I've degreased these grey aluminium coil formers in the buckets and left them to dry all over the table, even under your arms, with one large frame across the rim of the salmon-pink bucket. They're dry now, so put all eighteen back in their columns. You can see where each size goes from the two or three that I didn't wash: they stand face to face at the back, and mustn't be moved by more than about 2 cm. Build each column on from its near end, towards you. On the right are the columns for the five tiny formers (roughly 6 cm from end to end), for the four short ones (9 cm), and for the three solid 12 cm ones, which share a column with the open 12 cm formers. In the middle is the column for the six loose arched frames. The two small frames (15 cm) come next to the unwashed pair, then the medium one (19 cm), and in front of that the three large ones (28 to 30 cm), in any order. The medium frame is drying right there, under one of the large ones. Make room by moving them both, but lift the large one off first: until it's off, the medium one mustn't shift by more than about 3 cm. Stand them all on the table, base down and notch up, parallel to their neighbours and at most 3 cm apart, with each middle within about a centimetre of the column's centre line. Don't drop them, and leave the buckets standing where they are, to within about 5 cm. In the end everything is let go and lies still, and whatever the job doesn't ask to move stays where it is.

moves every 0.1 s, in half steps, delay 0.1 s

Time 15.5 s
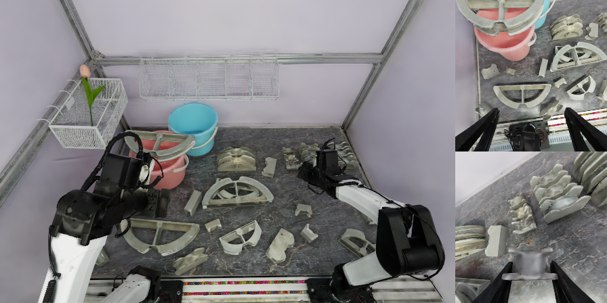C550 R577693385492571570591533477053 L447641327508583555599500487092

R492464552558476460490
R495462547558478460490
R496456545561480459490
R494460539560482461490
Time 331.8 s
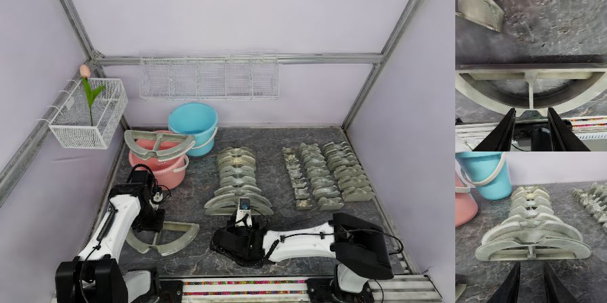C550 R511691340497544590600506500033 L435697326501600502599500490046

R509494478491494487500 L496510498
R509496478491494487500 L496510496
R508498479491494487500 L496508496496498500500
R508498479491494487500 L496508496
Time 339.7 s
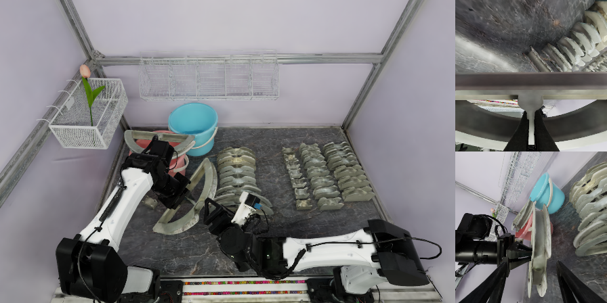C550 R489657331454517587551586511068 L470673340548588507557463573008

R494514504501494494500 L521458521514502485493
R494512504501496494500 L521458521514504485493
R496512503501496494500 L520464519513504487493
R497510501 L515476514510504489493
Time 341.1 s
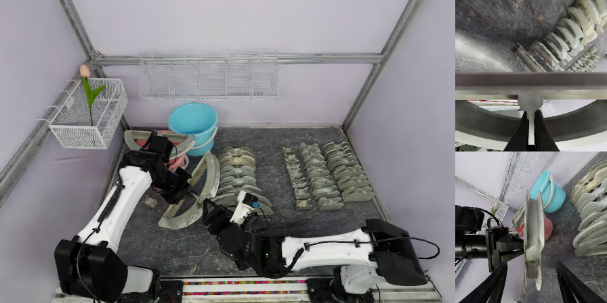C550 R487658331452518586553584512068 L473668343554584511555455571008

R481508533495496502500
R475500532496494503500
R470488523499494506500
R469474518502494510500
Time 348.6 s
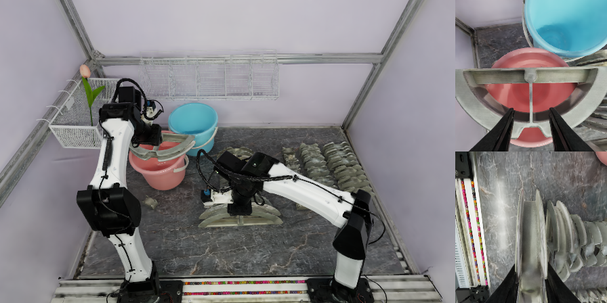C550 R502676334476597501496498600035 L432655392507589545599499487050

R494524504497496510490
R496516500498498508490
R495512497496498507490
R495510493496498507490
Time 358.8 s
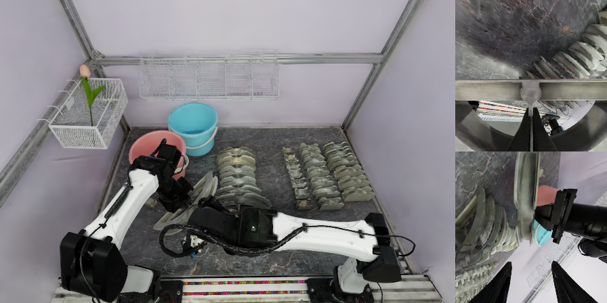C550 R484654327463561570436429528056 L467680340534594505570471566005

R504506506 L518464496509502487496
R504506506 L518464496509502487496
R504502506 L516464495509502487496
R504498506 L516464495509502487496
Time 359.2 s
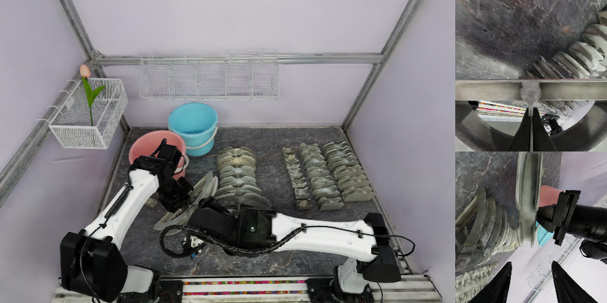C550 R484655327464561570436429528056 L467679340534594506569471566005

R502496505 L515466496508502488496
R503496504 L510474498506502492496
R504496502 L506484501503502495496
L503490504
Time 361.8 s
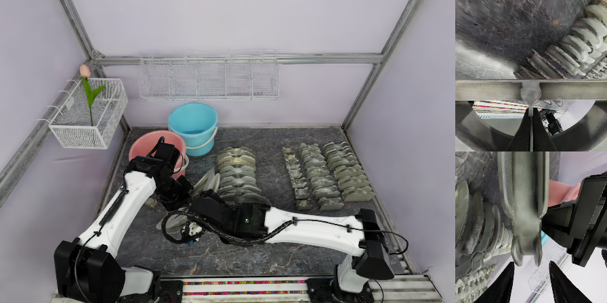C550 R482658336464558573439426528049 L469675339540591508568464564005

R487522498
R489520499
R492514498
R495504497
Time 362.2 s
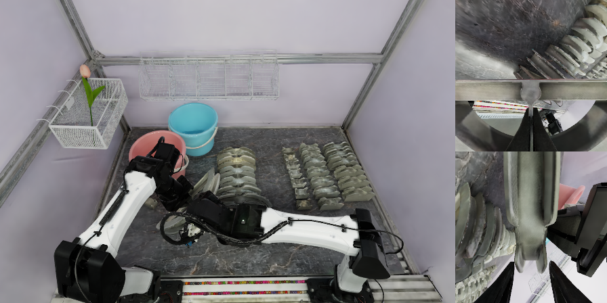C550 R481661336465559573437427529049 L469675339540591508568464564005

hold
hold
hold
R500498500500498500460
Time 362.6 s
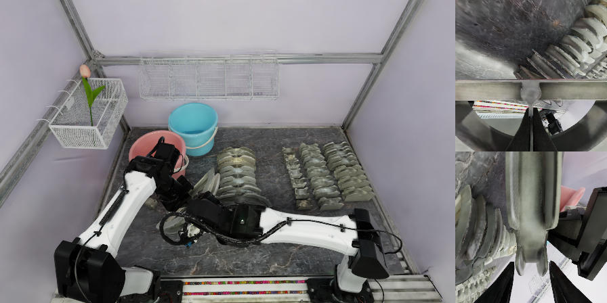C550 R481662336464560572437428529049 L469675339540591508568464564005

R500498500500498500460
R496476504504502511466
R489452508505504521466
R485430513510506530466 L502500501500500500528
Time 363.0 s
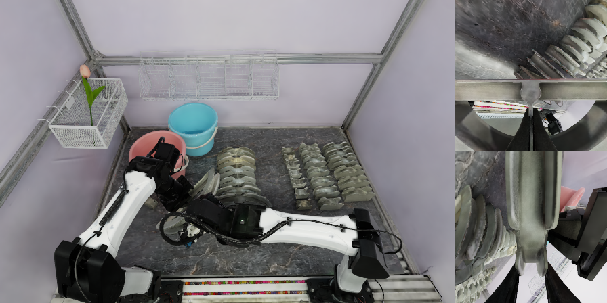C550 R481662336464560572437428529035 L469675339540591508568464564005

R483406516514508538490 L500500500500500500528
R482406518514510538490 L498504499499498502521
R482404518513510540490 L494516490496498504500
R484406519513510540490 L487508485493498505500
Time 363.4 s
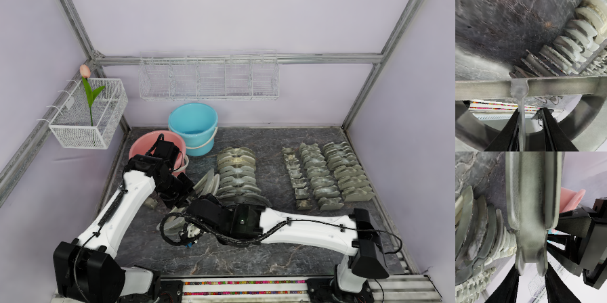C550 R481662335464560571436428528035 L470673341542590511568461562031

R484408519513510540490 L482498487493498505500
R490420520512512539490 L470478480492496507500
R495430520509512540490 L457458479493496510500
R508438515498514539490 L442456482496490518500
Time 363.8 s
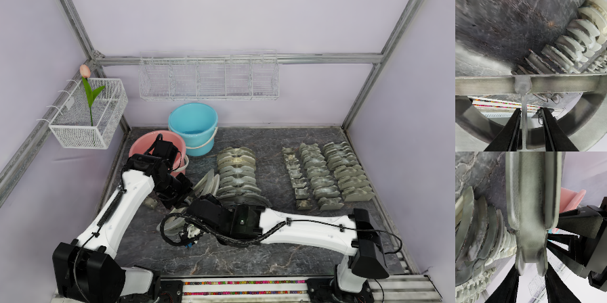C550 R481663335464561571436429529035 L469671340541590510567462564032

R519436512487516538490 L432468479494486526500
R529420501475520537490 L430496487495478533506
R538412492467524535490 L431512499500472536506
R549390482462528532490 L436526504503468535511
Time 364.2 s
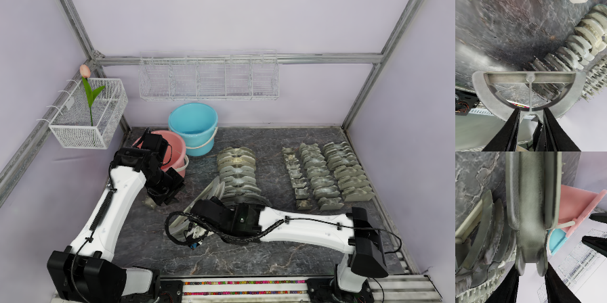C550 R484670335468568566435434537035 L462665340534593513566466567034

R552372477462530532490 L436534506505466534508
R559366471461534534490 L435544505504464536513
R568374467460536531490 L434548507504462538509
R574386463458540530490 L434550512506462541514
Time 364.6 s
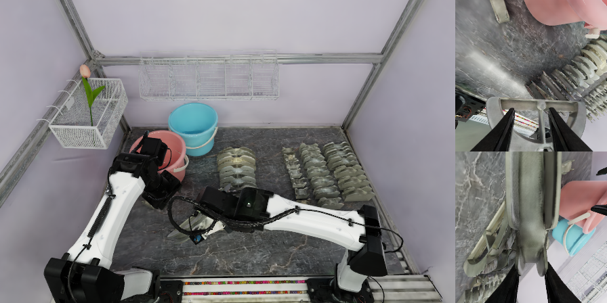C550 R493664331476583550441446560035 L454669341517597520560474576051

R576396460460542531490 L433552513508462542510
R575410457460544531490 L437552518509466545509
R574422454461544530490 L438550521510466547500
R571436453462544528490 L443546525513470551500
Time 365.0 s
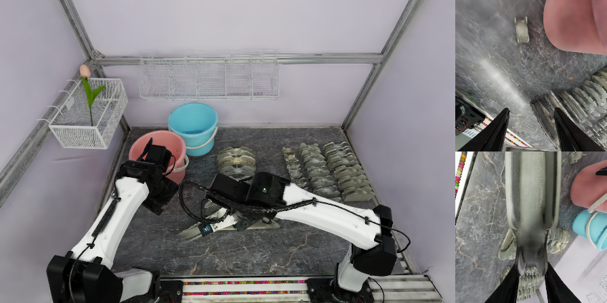C550 R504659325482592534454462580035 L446677342497597523551482584064

R567448451464546527490 L444550528512472553500
R563466451464546522490 L447550529511474555500
R564486449464546518490 L449548530511476555500
R561508454463546506490 L455542531514480556500
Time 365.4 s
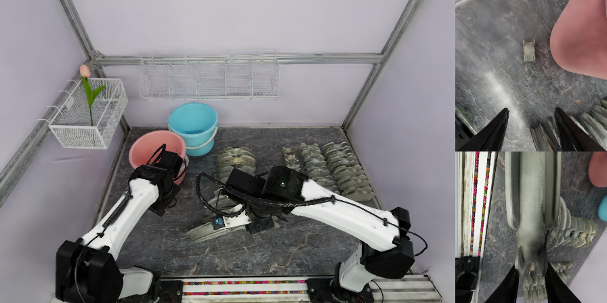C550 R515658319485597519473477593035 L442684346475593526546488588065

R554522460464544500490 L458540530516484557500
R532532480470536496490 L463538529519488556500
R515538496476530495490 L465534525520490555500
R501520503487520500490 L469520518517492542500
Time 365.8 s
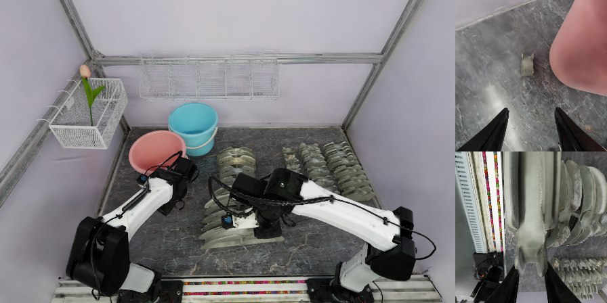C550 R523667315496600504490495599035 L439691351454584530544492589065

R491524509492512503490 L469518513512496535500
R487522512496504504490 L468518511507498530500
R487520513497502505490 L470524505504500529500
R487516516500500504490 L472524502500502527500
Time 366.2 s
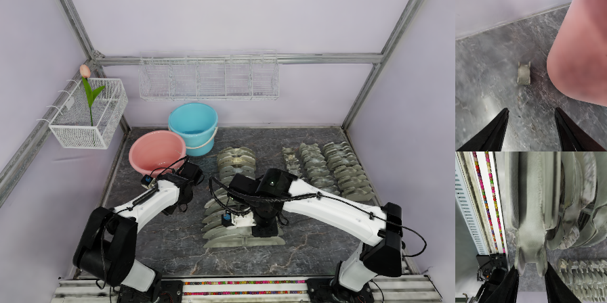C550 R524673317500600500496500600035 L438694354445576535544491589065

R491512509 L473522496497502523500
R497506505500500504490 L474518494495502520500
R500500504 L474520489491500518500
R503498504499500502490 L473520487489500517500
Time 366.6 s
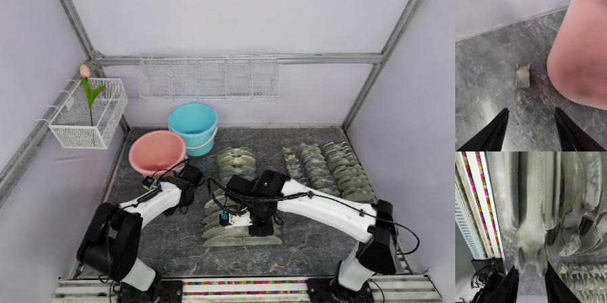C550 R522678319501600500496500600035 L436698355442573536545492589065

R503500504 L470522485489500517500
R505502503 L469522482490500515500
R505500503501500503490 L469520482490498515500
R504492500 L474514485491498513500
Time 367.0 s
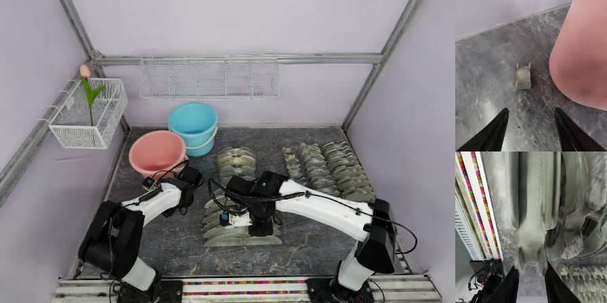C550 R522681320501600500497500600035 L436700355442573535546493589065

R500486500 L476510486491498513500
R500484500 L479510485491500513500
R500484500 L479510485491500513500
R503484499 L479510485491500513500
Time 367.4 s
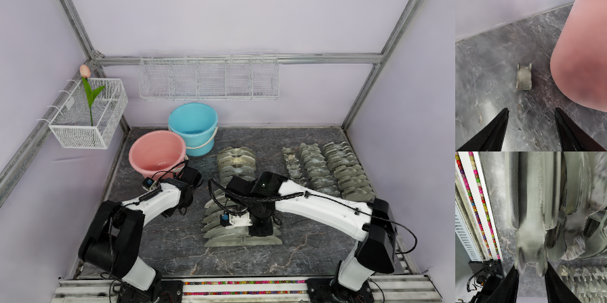C550 R523682320502600500497500600035 L435700355442573535546494589065

R503484499 L479510483491498513500
R504484497 L480508486494498513500
R503484499 L485502490495498511500
R503484499 L490498493496500507500
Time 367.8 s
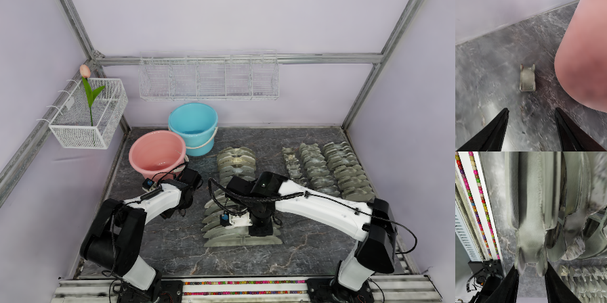C550 R523682320502600500497500600035 L433702354439572533546498589065

R501484498 L495498497
R500484500 L497498496
R498486499
R496488500
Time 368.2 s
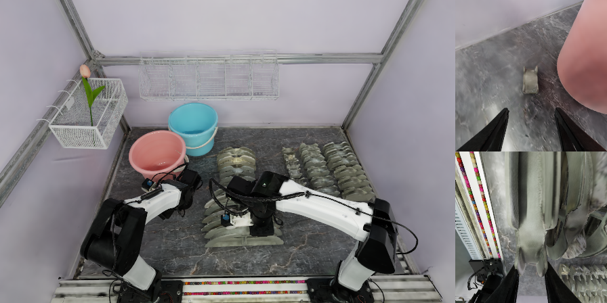C550 R524681320502600499497501600035 L432701353437571532546500589065

R495492502
R495496502
R496500500
hold
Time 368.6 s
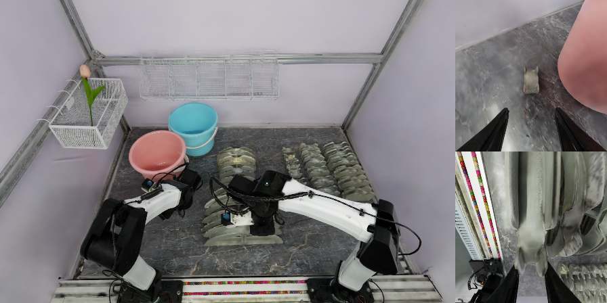C550 R523680320501600500497500600035 L432701353437571532546501589065

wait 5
R493512505 L496512512508500493500
R487520512499502502490 L489526521515500487500
R488530514 L481532529515502487500
R490538515 L486528538514504489500
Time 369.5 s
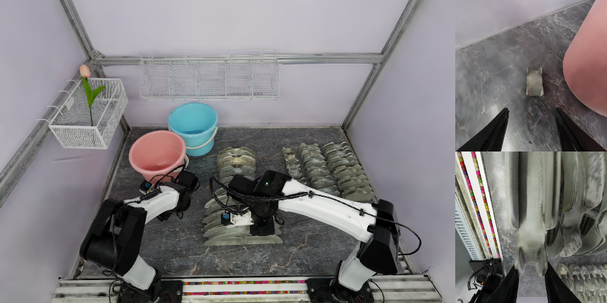C550 R523680321500600500497500600035 L429705352437571531545500590065

R495546515 L494520544513506491500
R500550509496498496490 L497518541510506494500
R503550504495498493490 L500518531507506495500
R506544501493498492490 L499520520503504495500
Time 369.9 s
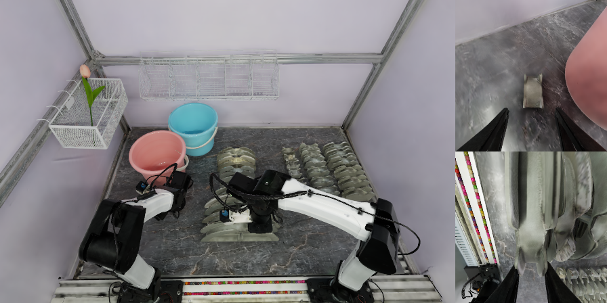C550 R521681323497600502498498600035 L426707355438571534545496589065

R504540500495500493490 L498520513502502496500
R507540499493500492490 L496520509
R510542498494500490490 L495522506499500497500
R511542496494500490490 L495520506499498497500
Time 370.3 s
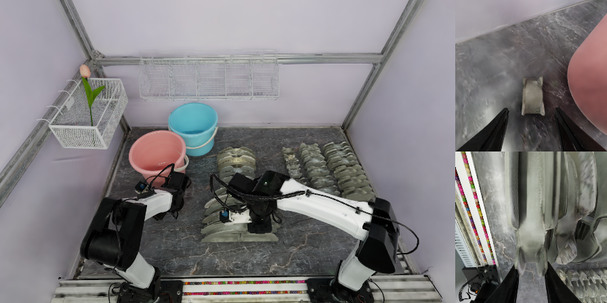C550 R521683323497600502497498600035 L424709356438571534545496589065

R511540496494500490490 L500514509500500496478
R510536498494500490490 L504512509502500496478
R508534497494500490490 L506508510502502496488
R508532497496500491490 L506508510
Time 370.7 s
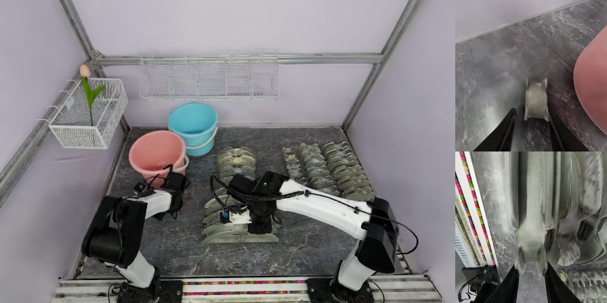C550 R522684323498600501497499600035 L423710356438571533544497590044

R508532497496500491490 L506508510
R508526497495500493490 L507508508
R505516498496500494490 L505506507
R504506500 L504504504
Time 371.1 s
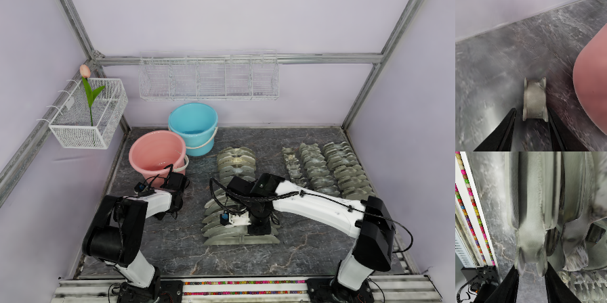C550 R522688323501600499497501600035 L423711356438571533544497590044

L503502504
hold
hold
hold
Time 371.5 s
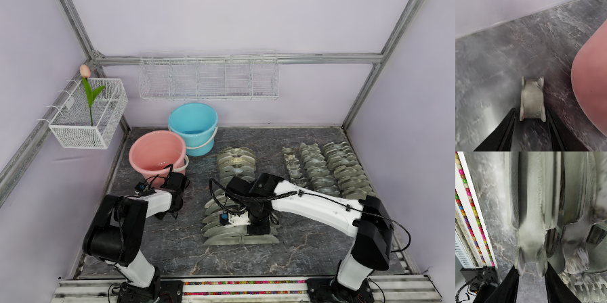C550 R522688324501600499497501600035 L424712357439572534545496589044

hold
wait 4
R501502498500500500515 L500500500500498500460
R501504498500500500515 L500500500500498500460
R501504498500500500513 L499498502500498500471
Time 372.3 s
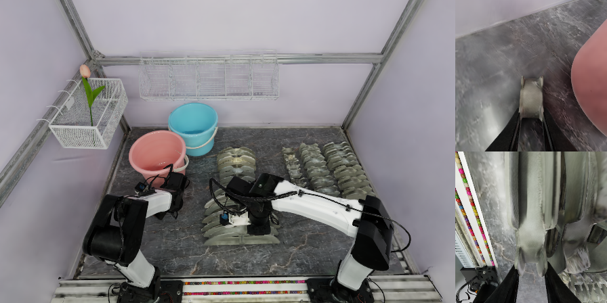C550 R522688323501600499497501600035 L424712357439572534545496589030

R503504499 L499496502502498501471
R510468498499502497500 L501472476501498503471
R516434499 L504448451
R529412510499512497500 L516440428495502502490
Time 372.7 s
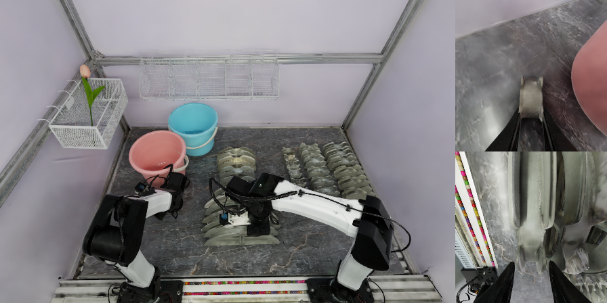C550 R522687324500600499497501600048 L424711355439572533544496589030

R545412518498518499500 L525438419493504501490
R555434516496520496500 L525456423488506501490
R560456528498528499500 L536462433479514501490
R555468541504532506500 L547456445476524499490
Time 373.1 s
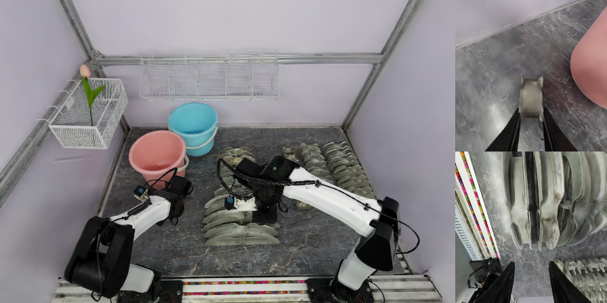C550 R525675328496600500504500600048 L428703347441573535548497588030

R539480533504526506500 L539462466481520497490
R544486533504528506500 L547448495489524495490
R546494532504530506500 L555444512490530493490
R546500530502528505500 L557444515492532494490
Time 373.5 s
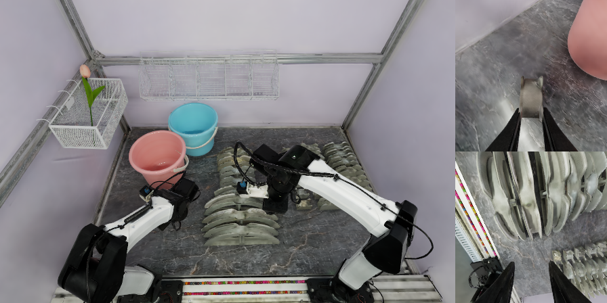C550 R533669335491600504520498598048 L435699341447578532559507581030

R556498535504534506500 L564442523493534492490
R559498534505534507500 L564442523492536494490
R558500531505534507500 L564444523492534494490
R563500530505538507500 L569446528492538494490
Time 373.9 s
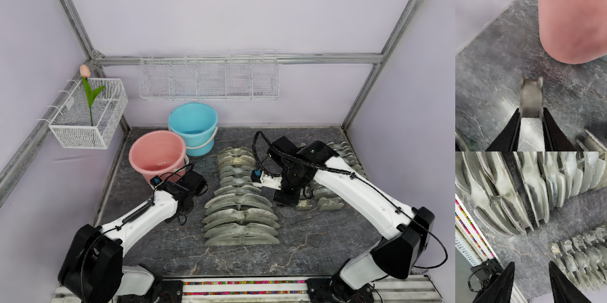C550 R543667341488599508536496593048 L445691345456582538572506569030

R563500530505540507500 L572450527489538495490
R556502526505536507500 L564454523491536496490
R561500526504538509500 L571452524492536494490
R563500525506540510500 L573452523493538492490
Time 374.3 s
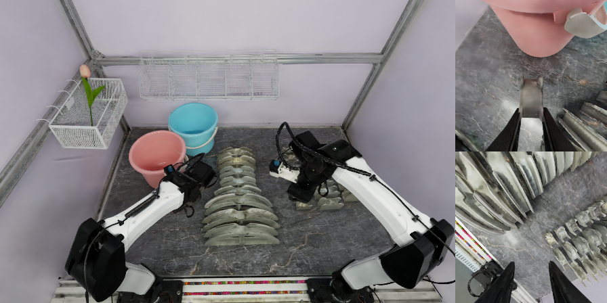C550 R554666345487598514553495584048 L456685350466585541583507555030

R555502521504536509500 L565458521495534493490
R556500521504536509500 L570456521497536492490
R560498523506538510500 L577456521496540491490
R550502521504534509500 L569458519497534492490
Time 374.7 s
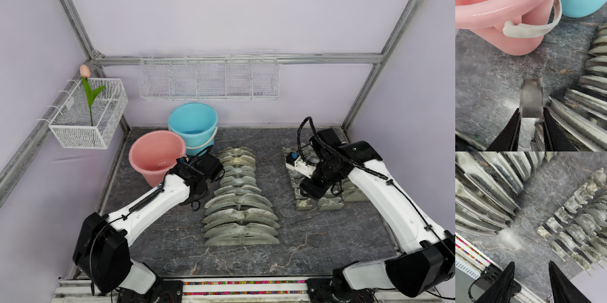C550 R564665347485597520567495574048 L464682353474587541590507542030

R557500520505538507500 L575456520498538490490
R559496521506540510500 L579456517497540492490
R549500518504534509500 L569460514499536493490
R558498518506536510500 L578458514503538490490
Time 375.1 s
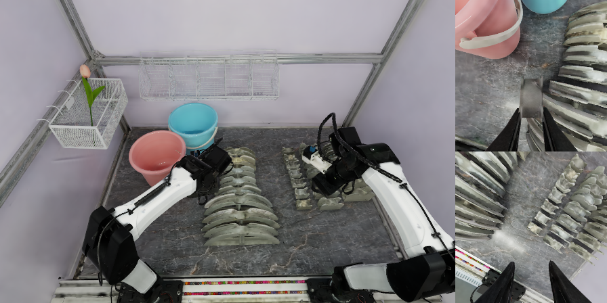C550 R576663351486595527582496558048 L476677356485590542597505523030

R559496516506538510500 L581458512501540489490
R551496514506534510500 L577460512503536490490
R559494516507536508500 L585458513504538488490
R562492515509538509500 L589458511504542487490
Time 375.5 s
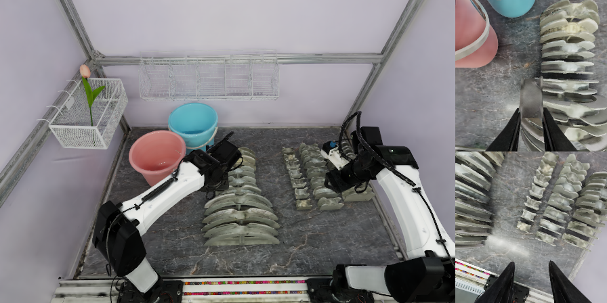C550 R586661352487594533591498541048 L486673358495591542600502506030

R555494514507534508500 L582458510506538487490
R561492513507536508500 L589458509507540486490
R560490510507534508500 L597458508509542487490
R552490508508530506500 L589460509509538487490
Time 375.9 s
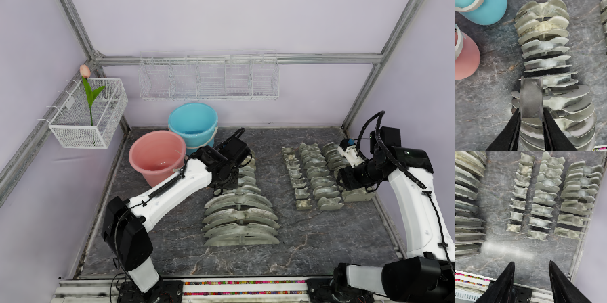C550 R596660353491592538597500524048 L497671358506591541599499488030

R545488509507524504500 L596460505510542485490
R534488508506518501500 L599458503511546483490
R524490510506512501500 L586458503511540483490
R517490511506510501500 L594458500512544481490
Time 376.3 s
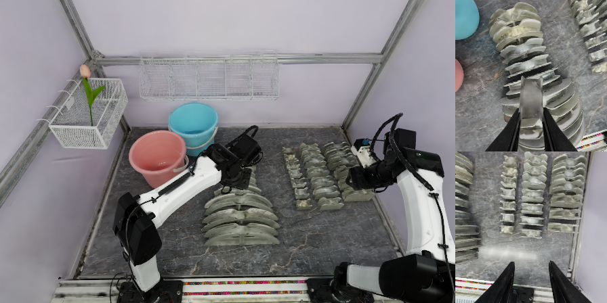C550 R603659352494592540599501513048 L508669358516591538595497469030

R507490513504506500500 L600458496513546479490
R504490513504504500500 L588460499512538481490
R503490513504504500500 L597460495513542479490
R503492513504504500500 L602460493515546479490
